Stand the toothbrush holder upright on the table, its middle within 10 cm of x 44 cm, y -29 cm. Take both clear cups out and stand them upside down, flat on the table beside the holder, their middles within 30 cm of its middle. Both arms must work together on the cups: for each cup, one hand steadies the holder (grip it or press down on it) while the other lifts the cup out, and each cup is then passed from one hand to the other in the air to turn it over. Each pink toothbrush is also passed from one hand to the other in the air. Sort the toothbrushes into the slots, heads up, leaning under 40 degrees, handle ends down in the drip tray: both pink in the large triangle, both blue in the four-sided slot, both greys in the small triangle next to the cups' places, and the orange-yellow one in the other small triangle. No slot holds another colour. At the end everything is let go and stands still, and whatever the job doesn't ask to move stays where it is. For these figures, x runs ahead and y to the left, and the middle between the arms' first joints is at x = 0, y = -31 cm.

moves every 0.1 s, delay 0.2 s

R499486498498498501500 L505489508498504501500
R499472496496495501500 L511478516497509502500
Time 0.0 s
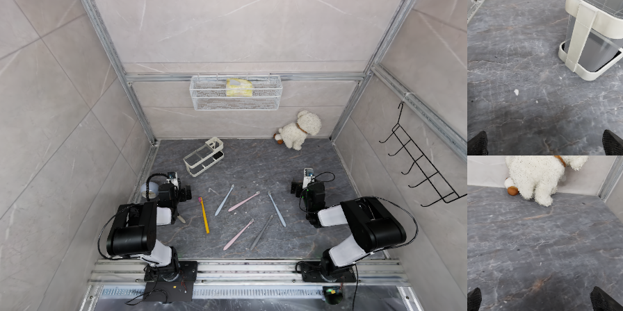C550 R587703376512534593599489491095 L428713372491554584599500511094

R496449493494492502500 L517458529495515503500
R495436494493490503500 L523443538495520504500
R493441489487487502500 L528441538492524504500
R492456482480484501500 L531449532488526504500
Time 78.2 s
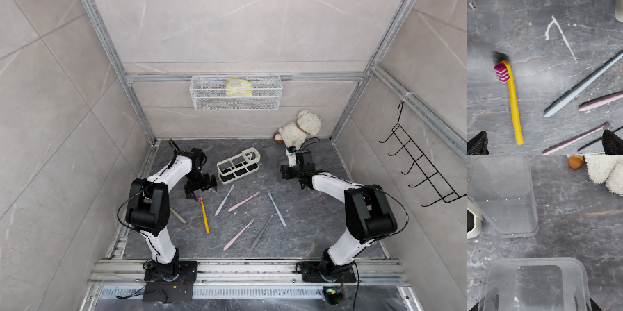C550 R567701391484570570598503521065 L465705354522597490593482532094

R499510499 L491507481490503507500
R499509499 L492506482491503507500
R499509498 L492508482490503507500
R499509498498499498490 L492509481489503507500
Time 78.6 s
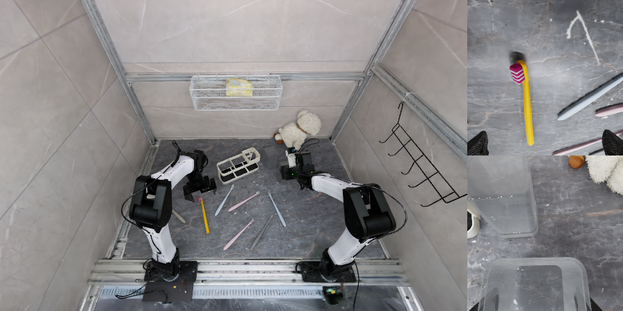C550 R567702392484569570598502521065 L463708353515598485594491532094

R499509497497499498490 L492508481489503507500
R500508497497499498490 L493505482490503506500
R500506498 L495502483492502504500
R501503498 L497501484493502503500
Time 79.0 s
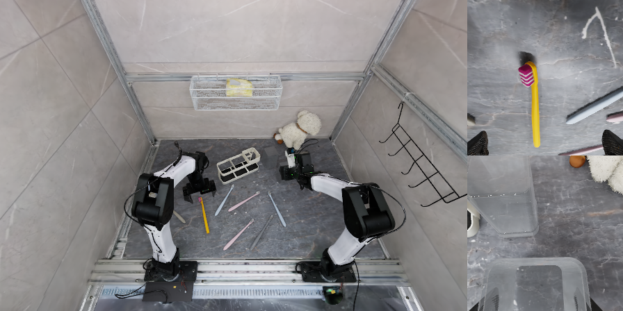C550 R567703392484570570598502521065 L461710351510598481595496531094

R501502498 L497500484493502502500
R500501498 L497501484493502502500
L497501484493502502500
L498501486493502502500
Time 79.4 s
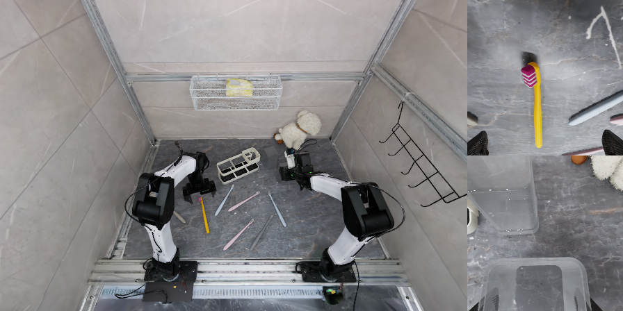C550 R567704391484571569598501522065 L461710351509598480595498530094

L498501488495501502500
R500498501 L498501492496501501500
R500498502 L499501496
R500498502 L499501498
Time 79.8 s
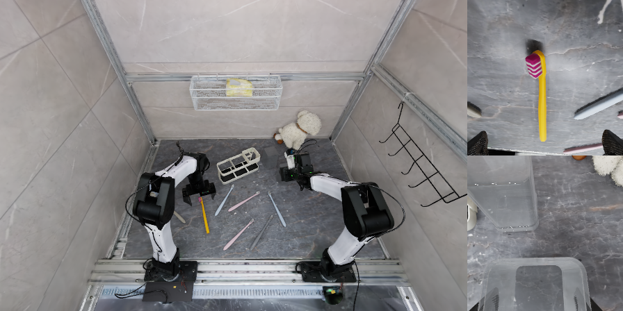C550 R567705391484572568598501522065 L461710348507597476596500529094

R500498502
R500498502
R500498502
R500498502
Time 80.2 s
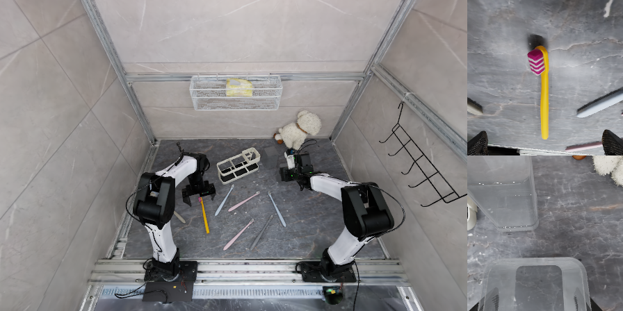C550 R567705391484572568598501522065 L460710347506596474596501528094

R500498502501500501522 L500501500500499500460
R500498502501500501522 L500501500500499500460
R500498502501500501519 L500501500500499500460
R500498502 L500501500500499500475
R500498501 L500501500500500500484
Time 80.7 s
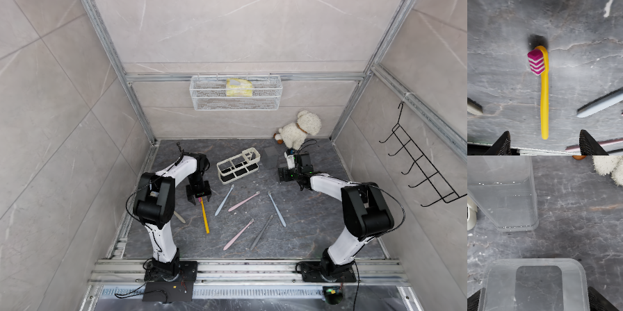C550 R567705391484572568598501522085 L460710347506596474596501528050

R500498501
hold
hold
hold
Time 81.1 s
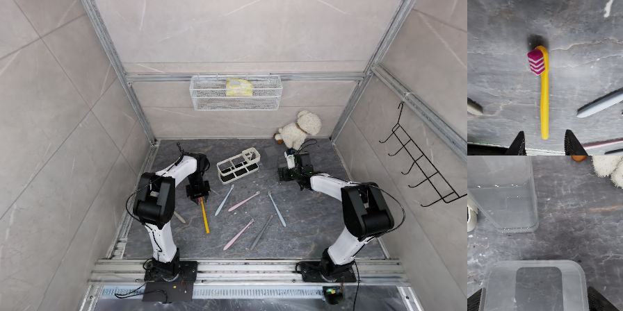C550 R567704391484571568598501522085 L460710347506596474596502528030

R500491500 L500503501
R500483500 L499505503501499500500
R501473495 L498509504
R502467488 L498511505
R505469474 L498515506
R507476467 L498516506
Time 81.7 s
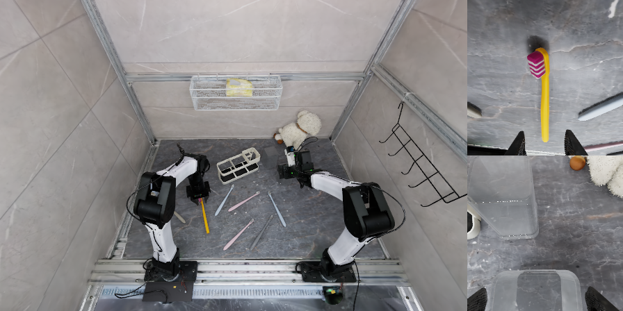C550 R567700392484570569598501522085 L460712347506596473596502528030

R507488467497500499500 L498513506
R508504466495500499500 L498512506
R508514467493500498500 L497511506
R508516468493500498500 L497512505
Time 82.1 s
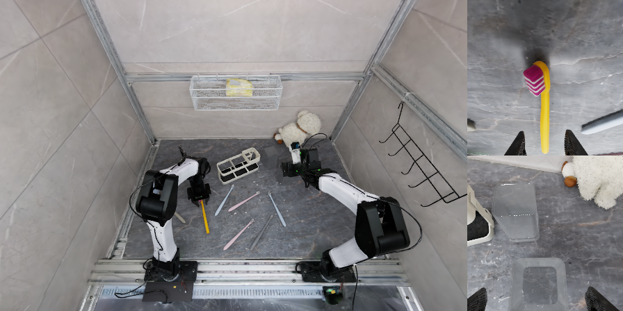C550 R568688387483566573598501522085 L460717347506596473596502528030

R506511472495500499500 L497510505
R505508476496500499500 L498508505502499500500
R504508481496500499500 L498505505
R503508485496500499500 L498506504
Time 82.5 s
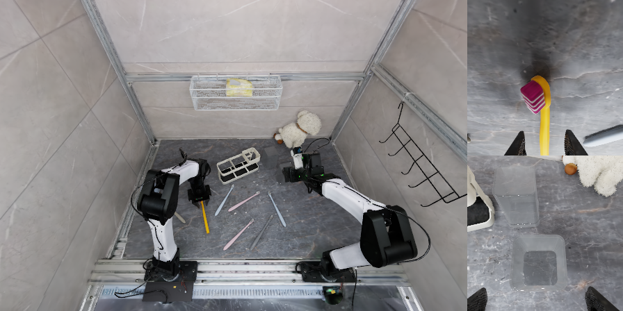C550 R569690381483569571598501522085 L460720348506596473596502529030

R503509487496500499500 L498507504
R503509488496500499500 L497509503
R503509488496500499500 L497510503
R503509488496500499500 L497507504
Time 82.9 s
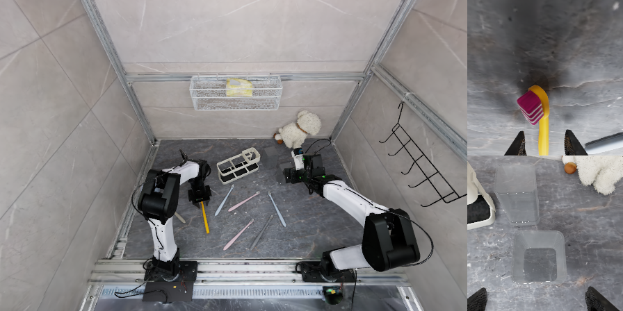C550 R569690379483569571598501522085 L460722348506596474596502529030

R503508490497500499500 L498504504
R502505494 L498501504
R501502497 L498501504
L498501504
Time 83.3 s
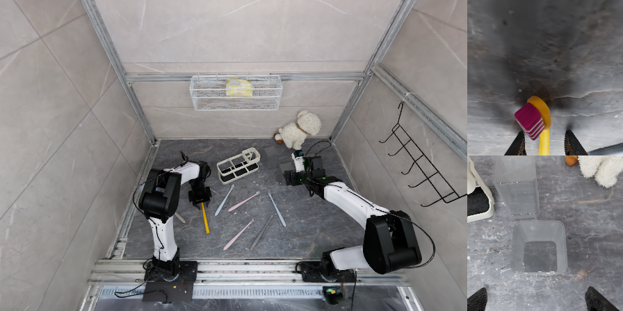C550 R570691377484570569598501522085 L460724348506596473596502529030

L498501504
L497501504
L498501504
L498501504
L499501503
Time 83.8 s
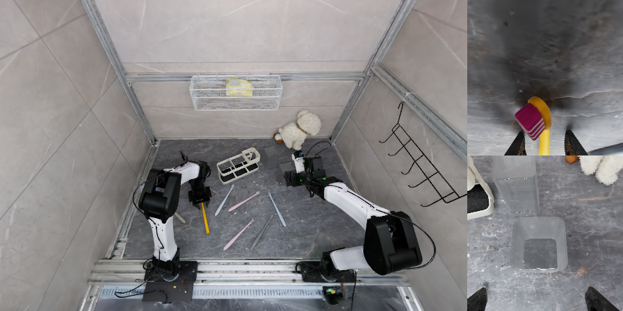C550 R570692376484571569598501522085 L460724348507596474596501529030

L499501503
L499501503
L499501503
L499501503
L498501502
L498501502
L498501502
L498501501
L498501501
L498501501
L498501501
L498501501
L498501501
L498501501
L498501501500500500470
L498501501500500500470
L499500500500500500489
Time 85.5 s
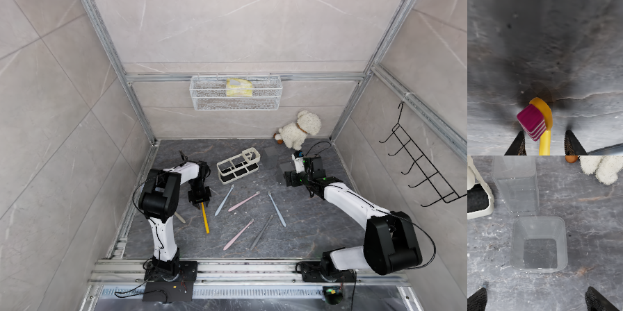C550 R570692376484571568598501522085 L460724348507596474596501530021

L499500500500500500493
L499500499499500500493
L499500499499500501493
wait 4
R490500496496500499460 L500491500
R481500492491499498460 L500482500
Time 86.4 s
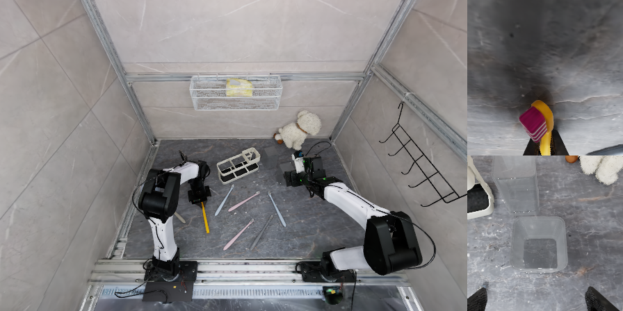C550 R570692376484571568598501522085 L460724349507596475595501530007

R469501486485499496463 L503469502502501500493
R462501484481499495484 L509458503503502498493
R475507486482502495492 L510461498502502497493
R483516483479503494500 L517455502506504495493
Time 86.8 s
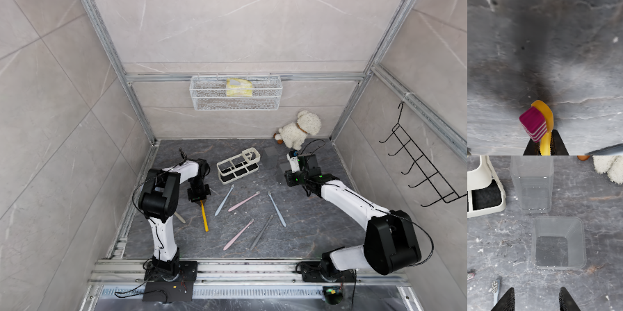C550 R562690374482575564597501525035 L459722351504597477596503529007

R488520481477503493500 L522452506509505495493
R489517485480503493500 L523455507510506494493
R489519485479501493500 L527455511513507494493
R494521485479501493500 L528455512514507494493
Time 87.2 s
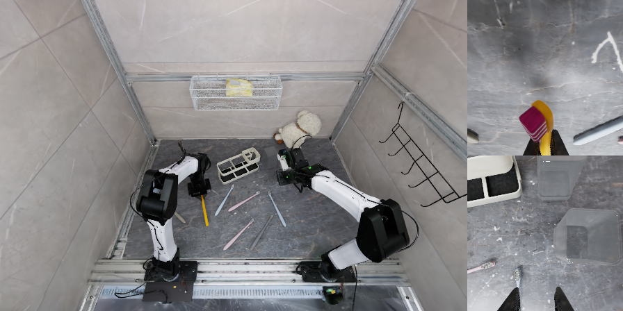C550 R554691372485584551596502526031 L461714356504599483596500527007

R496521488479501493500 L528457514514508494493
R495523486478500493500 L531454517517509493493
R494523485477500493500 L531453520519509492493
R495521485479499494500 L530454519518509492493
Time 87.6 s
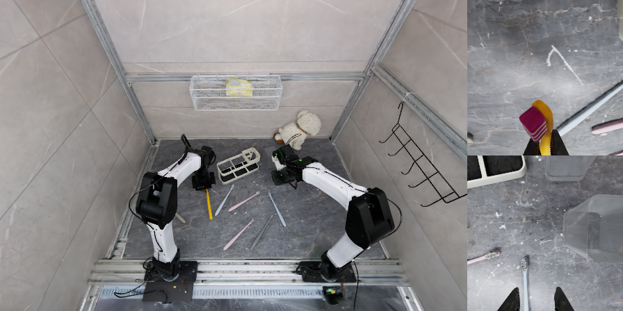C550 R551695370489592538597500526031 L467706362505600496598496522007

R495522484478499494500 L532451522520510492493
R495522483477499494500 L533450523521510492493
R495521484478499494500 L532451521520510493493
R495522482477499494500 L533448522521511492493
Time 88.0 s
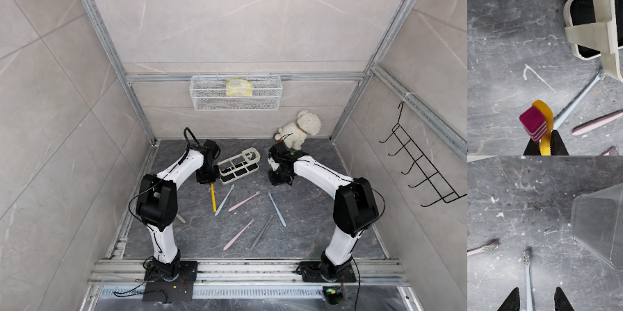C550 R550700370494597522596500527031 L472699369508599509599491514007

R496521480476498493500 L533446523522511492493
R496519481478499494500 L531448521521511492493
R497518481479498494500 L533447521522511492493
R498516479480499494500 L534445522523512492493
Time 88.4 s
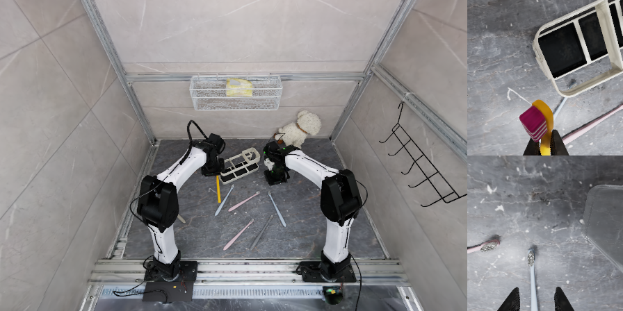C550 R547704370497600509596501527031 L478692376511597523599487507007

R499513481482499494500 L534446521522511492493
R500510482485499495500 L535443523523512492493
R501507483488499496500 L535443524524512492493
R502505484490499497500 L534447522522512492493
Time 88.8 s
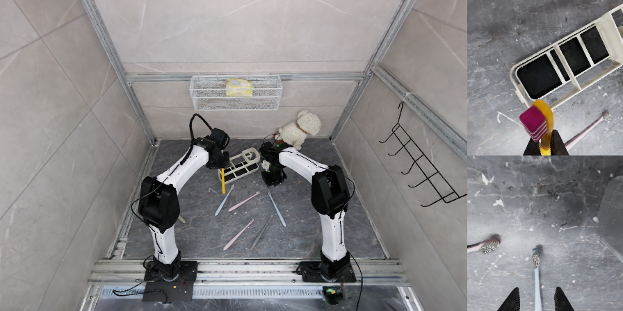C550 R546709369500600496596501528031 L485683384516591539599484496007

R501505486491499497500 L535448523522512492493
R501505487492499497500 L537448524523513492493
R501505487492499497500 L537452523522512493493
R501505488493499498500 L538453523522513493493
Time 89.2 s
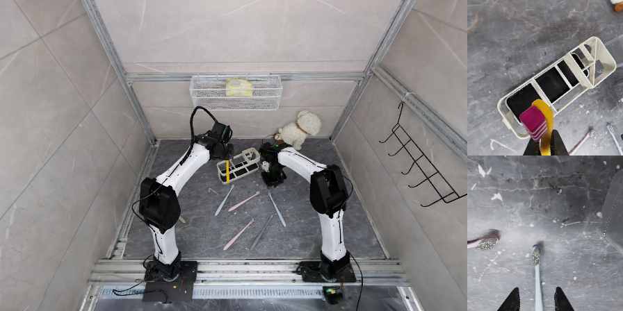C550 R546709368501600493596501528031 L491673392523581554597482486007

R502504491494500498500 L539451523522513493493
R502501495497500499500 L537450522522513493493
R501500498 L539447522523513493493
L540444521524514493493
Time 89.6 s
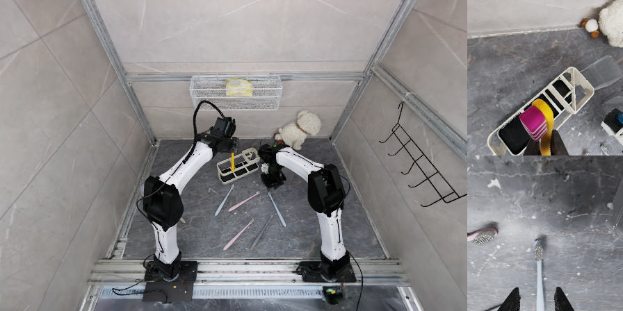C550 R546710365503599487596501529031 L498665401529571564596483477007

L539446519523514493493
L540446519524514493493
L542446520525515493493
L539450515522514493493
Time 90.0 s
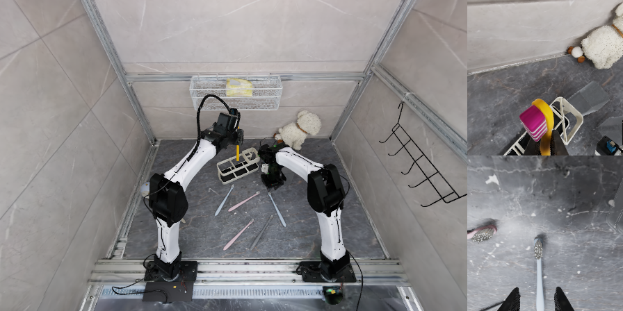C550 R546710364503599486596501529031 L504657409534559573594486468007

L539460514520514493493
L539470514518514493493
L537482513515513494493
L534489509512511494493
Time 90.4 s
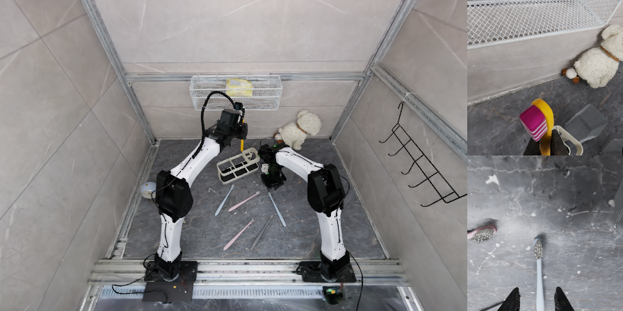C550 R546710364503599486596501529031 L510653418539547579592489461007

L530490503510510495493
L527486500509509494493
L525482496509509495493
L524486495507509495493
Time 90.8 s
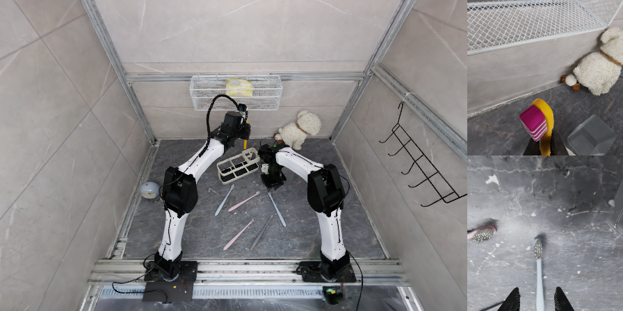C550 R546710364503599486596501529031 L514657424541542581590491458007

L524490494506509496493
L524494494505509496493
L523496494504509497493
L523496493504509497493
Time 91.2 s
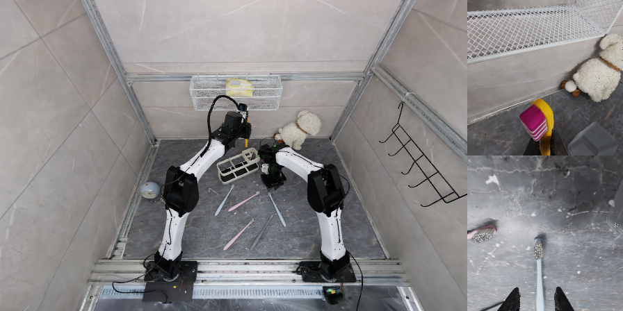C550 R546710364503599486596501529031 L515657425542539582590491458007

L523494493504509497493
L523492492504509497493
L523489492504509496493
L522487491505509496493
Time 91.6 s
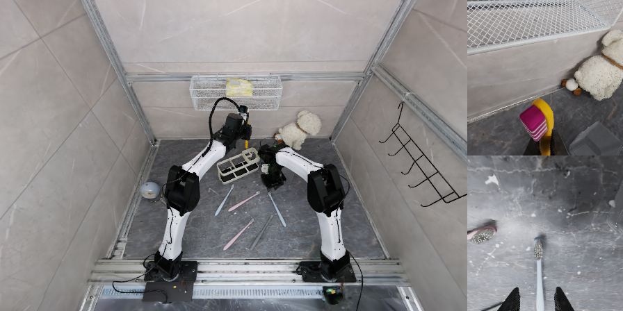C550 R546711364503599486596501529031 L516661427542539582590491458007

L522485490505509496493
L521484489505509496493
L521484489504509497493
L521484489504509497493
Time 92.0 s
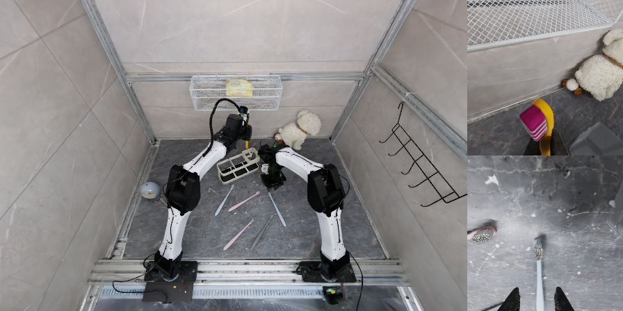C550 R546711364503599486596501529031 L516662427542539582590491458007

L519485490504508497493
L513485493503506497493
L505488496503503498493
L499491499
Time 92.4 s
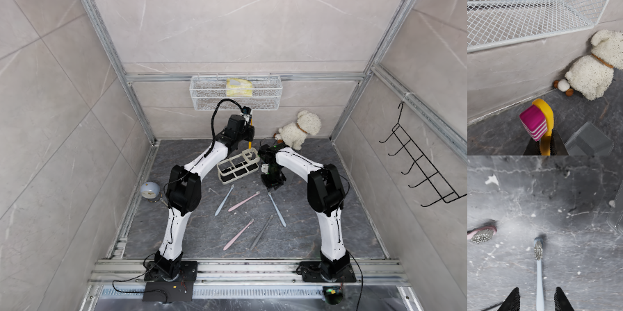C550 R546711364503599486596501529031 L521660425548537580587490452007

L497492500
L496494500
L497494499
L497495499
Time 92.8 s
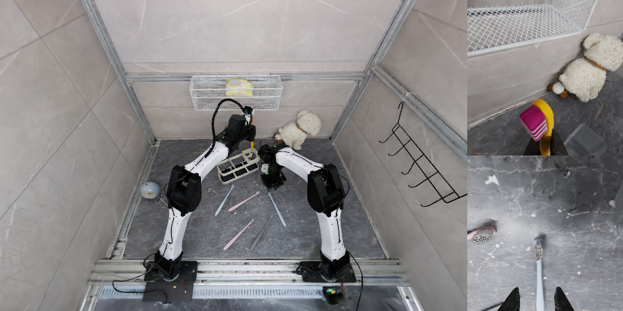C550 R546711364503599486596501529031 L522659425550535579586490450007

L498495499
L498495499
L498495498
L498495499
L498496499
L499498500
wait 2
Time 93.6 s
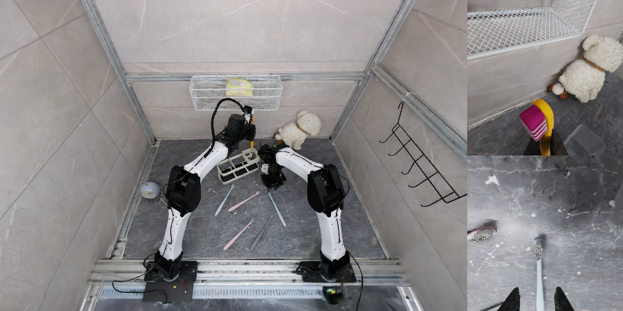C550 R546711364503599486596501529031 L522658424550534579586490450007

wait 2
R500503500 L500505500
R500506501 L500509499
R500511502 L500516498
R499514504 L501517498
R499518505 L501517499
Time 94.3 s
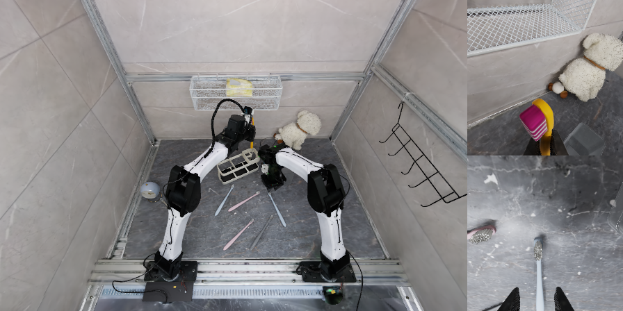C550 R546711364503599486596501529031 L522660424550536579586490450007

R499521506 L501516499
R500524506 L501519499
R500527506 L501521498503500499493
R501530505497501499500 L503523499
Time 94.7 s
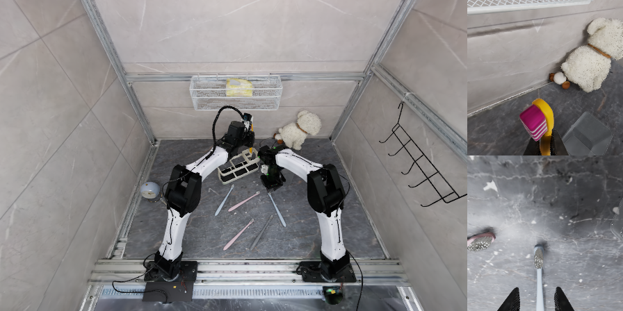C550 R546713365502599489596501529031 L521669423550538578586490450007

R501532504496501498500 L504522499
R501528502496501498500 L504516500502500499493
R501525501496501498500 L505516501
R502521501497501499500 L506517502
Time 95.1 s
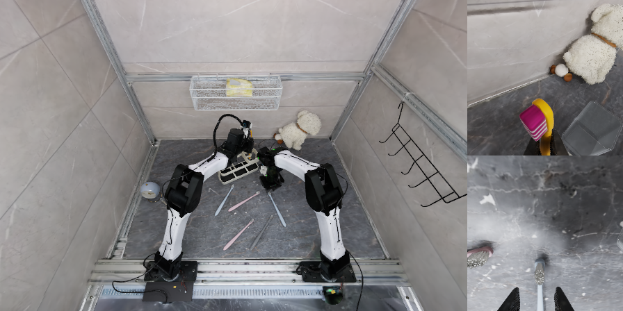C550 R545717367502599489596501529031 L521677421550538578586490450007

R502521500497501499500 L505523501500500501493
R502521499496501498500 L505527501
R502520499496500498500 L505527501
R502518499496501498500 L505528502498500502493
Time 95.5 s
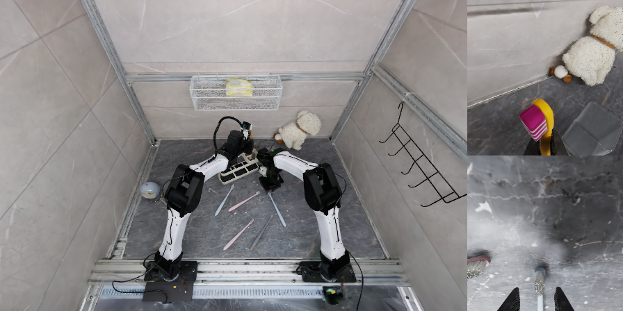C550 R545719367502599490596501529031 L521678421550535579586490450007

R502517500497501499500 L505531502497500502493
R502516500497501499500 L505534502496500503493
R503516500497501499500 L505538502496500503493
R502514498497500499500 L505539502495500503493
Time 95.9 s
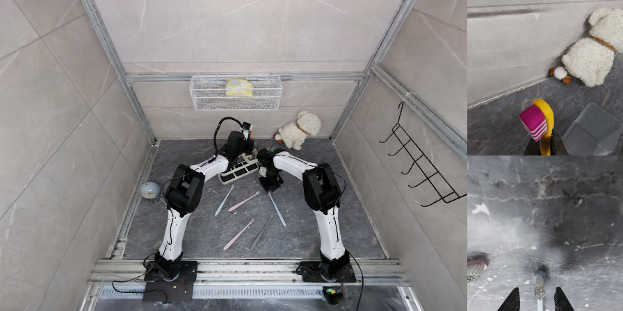C550 R545720367502599489596501529031 L521678421550534579586490450007

R502509499 L504538501495500503493
R501503499 L504534501496500503493
L503531501496500503493
L504530502496500503493
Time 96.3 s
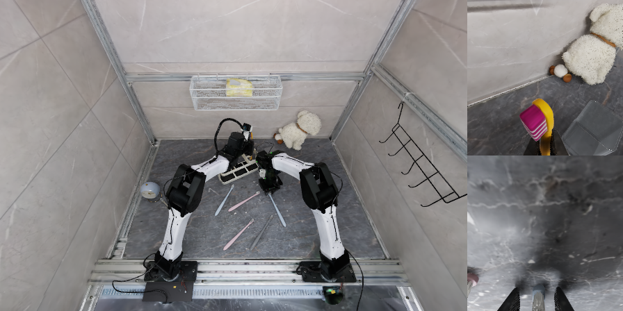C550 R545724367503599487596501529031 L522680421550535579586490450007

L504530502496500503493
L503527501497500503493
L502516500
L500503500
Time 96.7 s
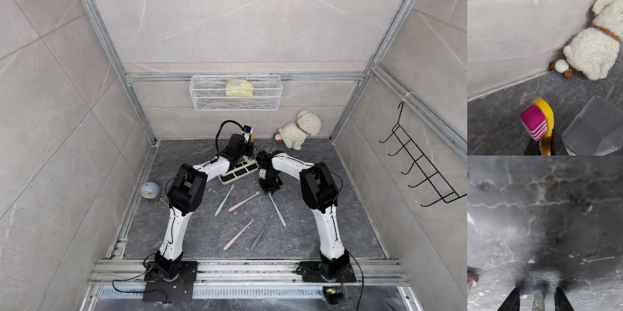C550 R545724367503599487596501529031 L522685421550537578586490450007

L500495501
L500495501
L500496501
L500496500
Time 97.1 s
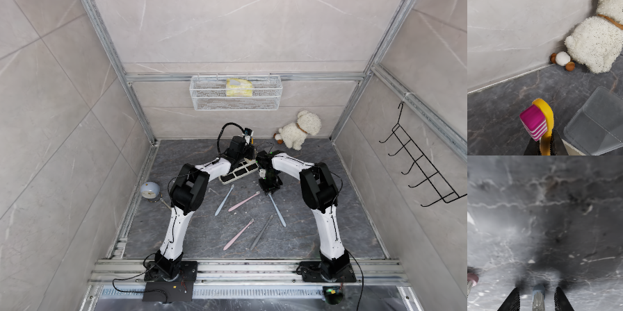C550 R545724367503599487596501529031 L523689421549539578586491450007

L500497500
L500497500
L500497500
L500497500
L500498500
R501500500499501500469 L500497500500500499521
R501500500500501500469 L500498500500500499521
R500500500500500500488 L500497500500500499517
R500500500500500499492 L500498500
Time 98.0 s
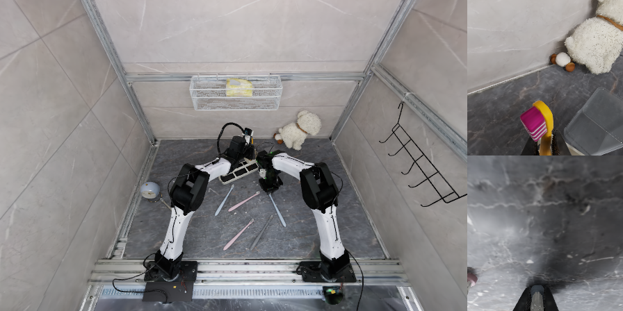C550 R545724367503599487596501529011 L523688421549539578586491450018

R500500500500500499492
R500500500500500499492
hold
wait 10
R500492500 L495494494
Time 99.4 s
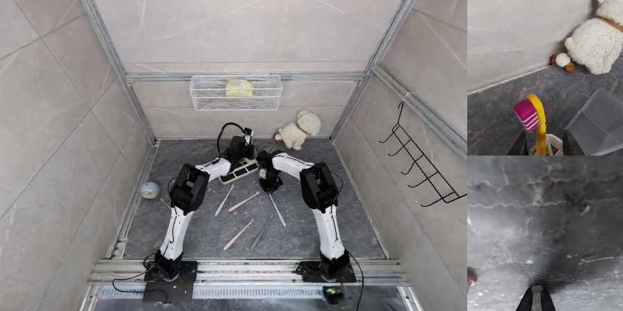C550 R545724367503599486596501529009 L523688421549539578586491450027

R500483500 L491489488
R498469502502500501492 L486483479
R497458503504499502492 L483474473
R495451507508499504492 L483475466500501501500
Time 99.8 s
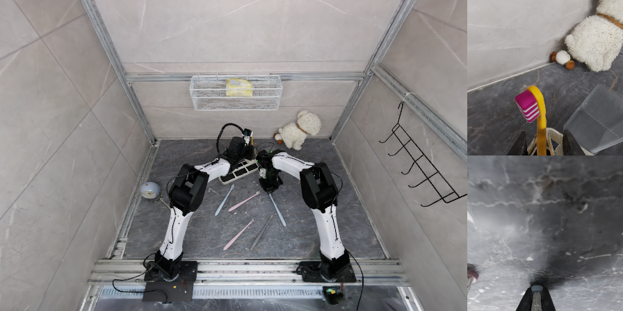C550 R545723367503599486596501529009 L522689420549540578586491450027

R493444510513498505492 L484482461499502502500
R493447510513498506492 L488493468498502503500
R490446513516498507492 L488506467496502505500
R488448515518497508492 L490516463494503507500
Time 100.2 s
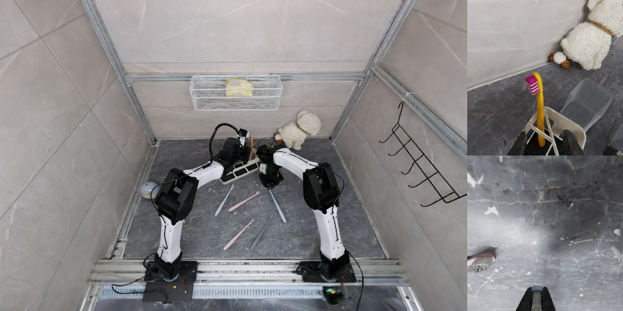C550 R544714370501599490596501529009 L516680410549539578586490450027

R487450516519497508492 L489521456492504508500
R484447520521496509492 L489518453493504508500
R483446523523496509492 L489515454493504508500
R482444525524496510492 L488517453493504509500
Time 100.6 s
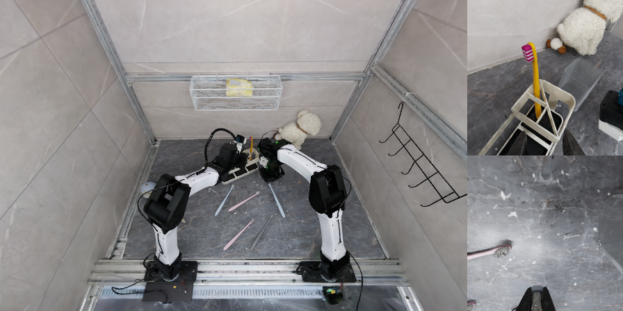C550 R542704373497600501595502530009 L512682399549544575586491449027

R485454520520496508492 L491515466495503508500
R485452520520496509492 L489519466494503508500
R485450522521496509492 L488521464494503509500
R483444523523496510492 L485524455492503510500
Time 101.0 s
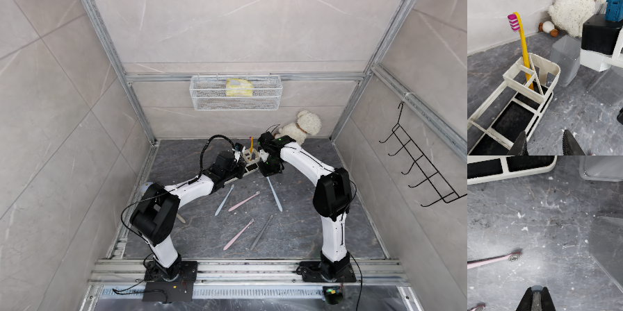C550 R539695377492599514595503532009 L509683386550550571584492446027

R485448520521496509492 L489518465494503508500
R484445520522496510492 L489516466494503508500
R484444521523496510492 L487520464494503509500
R483440523525496510492 L484525454492503511500
